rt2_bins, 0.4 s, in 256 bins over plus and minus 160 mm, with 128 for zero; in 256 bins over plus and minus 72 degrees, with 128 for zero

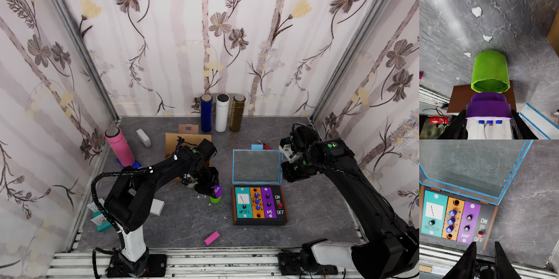R 252 -239 211, 23 6 -97, 25 -97 0, 23. L 256 24 88, -14 -47 -87, 96 -27 -1, 50. Camera -116 62 882, 62 -2 -78, -1 -100 1

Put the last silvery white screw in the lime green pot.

0 128 128 128 128 128 128 197 128 128 123 128 128 128 155
